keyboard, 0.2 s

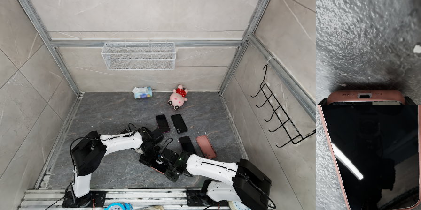R 77 864 235, -13 99 10, 61 0 80, 0. L -29 867 306, 17 98 -13, 50 2 87, 75. Camera 888, 0 77 64, 100 0 0

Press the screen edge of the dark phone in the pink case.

R> r1 L> d1 r1 w1 z12
